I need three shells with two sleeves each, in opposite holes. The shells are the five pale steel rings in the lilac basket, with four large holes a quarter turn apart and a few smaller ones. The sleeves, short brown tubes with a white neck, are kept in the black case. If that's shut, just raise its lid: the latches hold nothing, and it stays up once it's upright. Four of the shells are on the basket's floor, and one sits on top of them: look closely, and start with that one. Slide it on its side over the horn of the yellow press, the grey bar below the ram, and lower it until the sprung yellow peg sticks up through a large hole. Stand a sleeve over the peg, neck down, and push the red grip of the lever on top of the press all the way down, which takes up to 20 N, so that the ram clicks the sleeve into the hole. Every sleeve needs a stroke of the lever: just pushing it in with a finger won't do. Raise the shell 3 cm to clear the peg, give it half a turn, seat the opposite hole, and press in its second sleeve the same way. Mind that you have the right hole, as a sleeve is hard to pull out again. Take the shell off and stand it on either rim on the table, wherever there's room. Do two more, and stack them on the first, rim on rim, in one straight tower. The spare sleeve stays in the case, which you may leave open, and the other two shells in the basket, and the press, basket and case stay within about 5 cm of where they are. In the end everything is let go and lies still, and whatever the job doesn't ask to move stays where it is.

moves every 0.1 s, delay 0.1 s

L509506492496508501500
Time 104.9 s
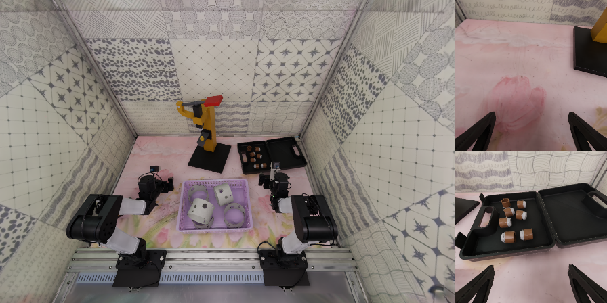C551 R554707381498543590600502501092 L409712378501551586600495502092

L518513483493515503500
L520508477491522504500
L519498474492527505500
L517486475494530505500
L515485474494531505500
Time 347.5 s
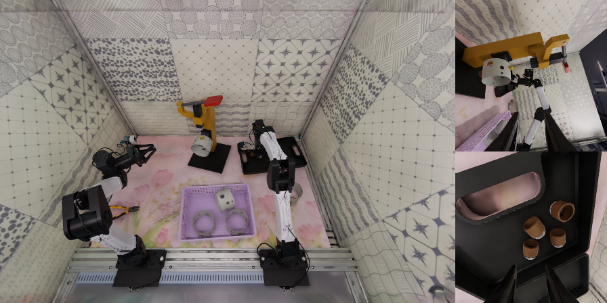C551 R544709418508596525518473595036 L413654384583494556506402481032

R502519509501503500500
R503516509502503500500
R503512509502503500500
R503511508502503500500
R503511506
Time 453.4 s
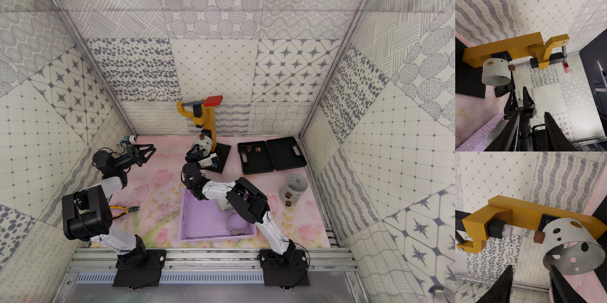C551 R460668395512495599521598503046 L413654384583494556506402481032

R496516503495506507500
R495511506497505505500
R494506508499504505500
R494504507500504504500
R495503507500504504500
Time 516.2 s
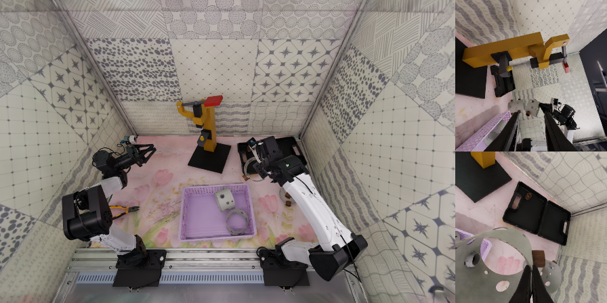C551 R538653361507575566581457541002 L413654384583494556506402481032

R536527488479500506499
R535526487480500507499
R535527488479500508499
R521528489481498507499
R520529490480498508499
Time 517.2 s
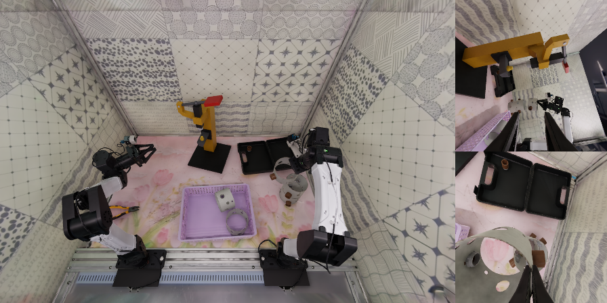C551 R572657360504587548593479531002 L413654384583494556506402481032

R527530484477504516499
R518529485479502514499
R510531487482501513499
R504531488484500512499
R505530490486501512499
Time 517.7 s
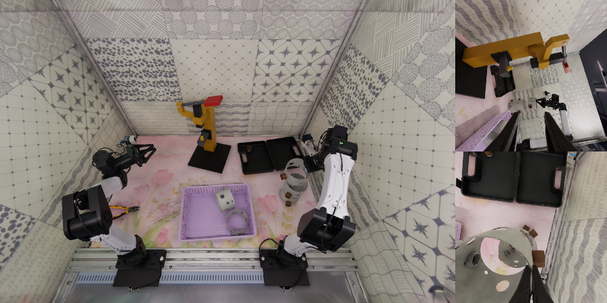C551 R585660360501592540596488524002 L413654384583494556506402481032

R508530492486502511499
R505529492487502510499
R501527493488501510499
R498525493489500510499
R498524494489500510499
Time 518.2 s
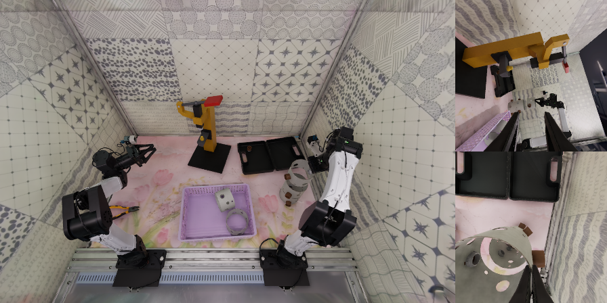C551 R591663360501593537598491520002 L413654384583494556506402481032

R498524495489500510499
R498524495490499510499
R498525494490499510499
R495524493490498510499
R492523493490498509499
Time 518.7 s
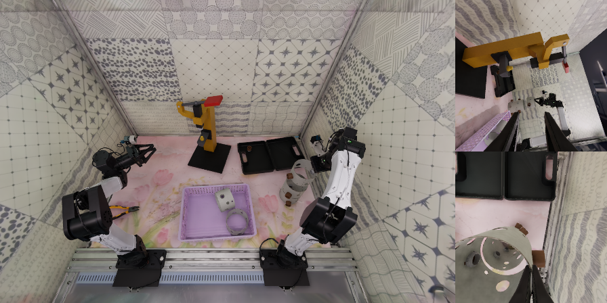C551 R594664361502593537598491517002 L413654384583494556506402481032

R490522493490497510499
R489521492490497510499
R489522492490497510499
R489522491489498510499
R489521490489499509499
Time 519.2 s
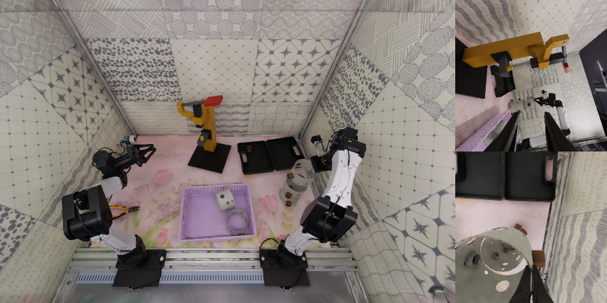C551 R595665362500593536598493518002 L413654384583494556506402481032

R490515489491499507499
R491507489494499505499
R493503491496499503499
R496502494
R498501497
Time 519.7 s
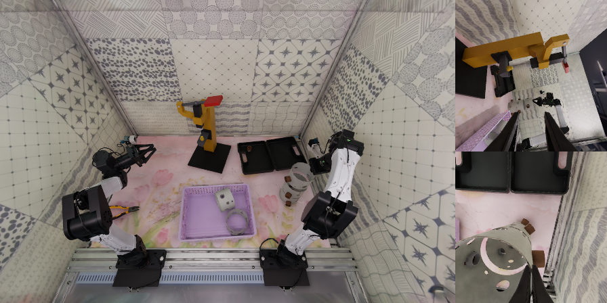C551 R593669360493596529598501520002 L413654384583494556506402481032

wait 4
R502501503501500499499
R503503504
R503506504
R503509504
R503511503
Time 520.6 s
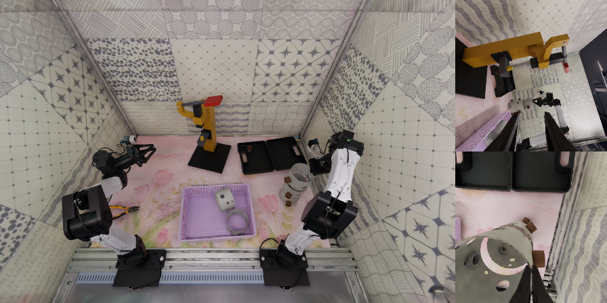C551 R592669359493596528598502520002 L413654384583494556506402481032

R503511502500500500499
R503507503
R503504503
R503503502
R503503502
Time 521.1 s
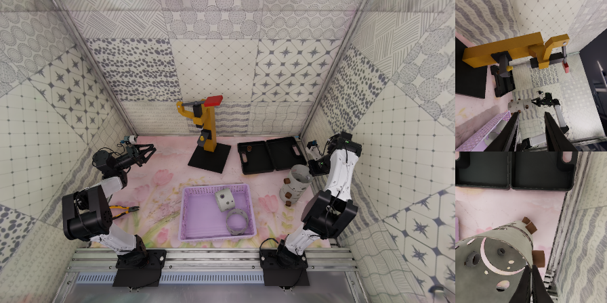C551 R592672360492596527598502520002 L413654384583494556506402481032

R503503502
R502502502
R502502501
R501501501
hold
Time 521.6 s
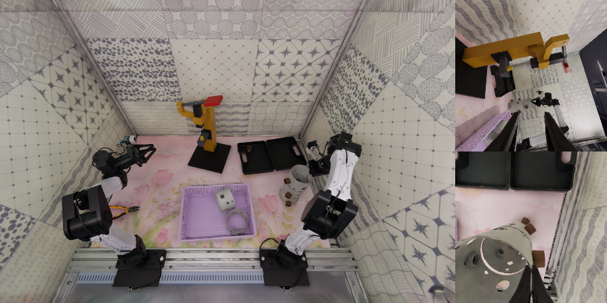C551 R593673360492596527598502520002 L413654384583494556506402481032

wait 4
R500501500
hold
R500504500499500501499
R500506501
R500507501498500501499
R501507501
R501506501
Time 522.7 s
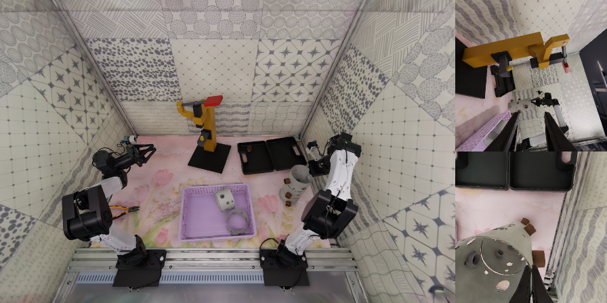C551 R593673360492596528598502520002 L413654384583494556506402481032

R501506500
R501506500
R501506500
R501506500497500501523
R500506500497500501523
R501505500497500501516
hold
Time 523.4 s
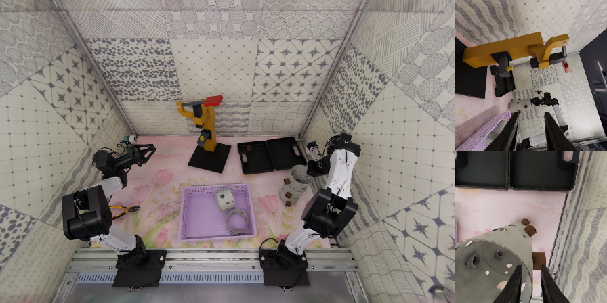C551 R593675361491596526598504520024 L413654384583494556506402481032

R500497498
R500496498
R500492498501500498500
R501488499503500497500
R501478500508500495500
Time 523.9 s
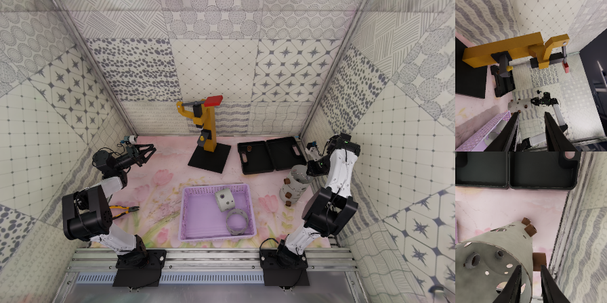C551 R593675361490596526598505520024 L413654384583494556506402481032

R501467501512500492500
R496455489518500489540
R491448479523500487540
R492462480518500490528
R496479490511500494508
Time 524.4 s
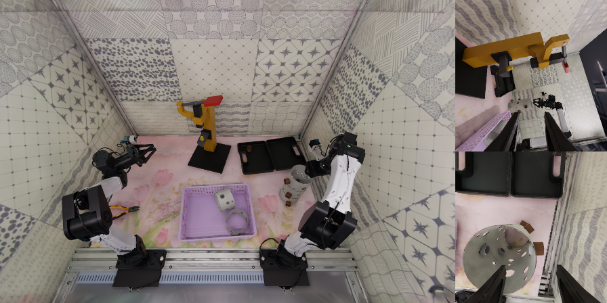C551 R591664356499592540598493520064 L413654384583494556506402481032

R502496503505500498500
R504506507
R503505506
R502503505
R502502504
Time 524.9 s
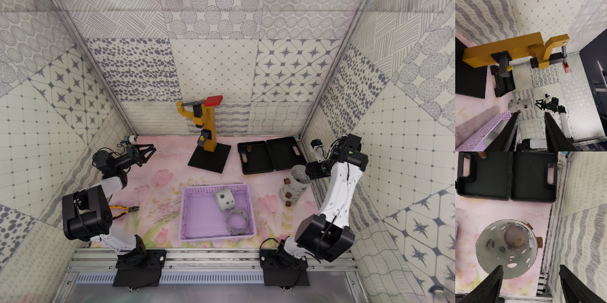C551 R590660355502589545597488519070 L413654384583494556506402481032

R501501502
hold
hold
hold
hold
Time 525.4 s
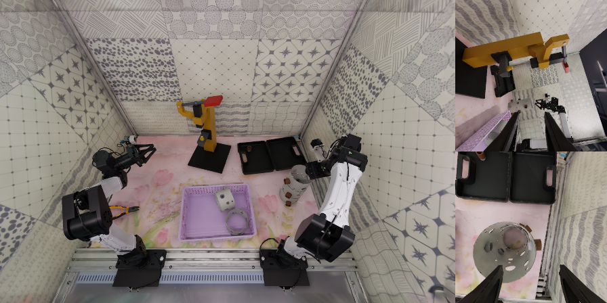C551 R591660355502589546597488519070 L413654384583494556506402481032

hold
hold
hold
hold
hold
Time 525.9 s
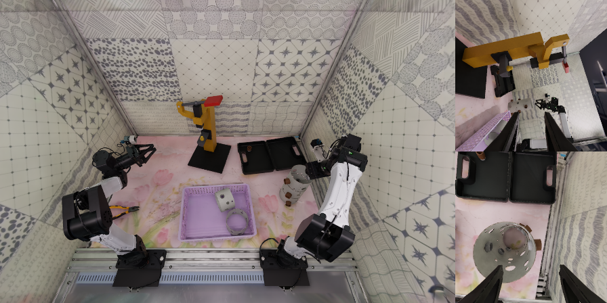C551 R591660355502589546597488519070 L413654384583494556506402481032

hold
hold
hold
hold
hold
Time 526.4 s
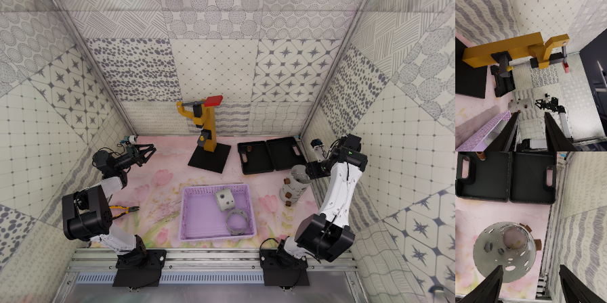C551 R591660355502589546597488519070 L413654384583494556506402481032

done
